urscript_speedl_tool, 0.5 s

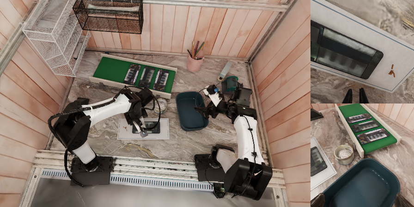R 227 757 404, -68 51 53, 62 2 78, 92. L -90 870 352, 1 100 2, -91 2 -41, 10. Camera 942, 0 89 46, 100 0 0

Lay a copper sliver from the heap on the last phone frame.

speedl(in_tool([0.000, 0.000, 0.000, 0.00, 0.00, 0.00]), a=5) # right
rq_move(1) # right
speedl(in_tool([-0.017, 0.090, 0.016, -0.03, 0.01, -0.03]), a=5) # left
rq_move(230) # left
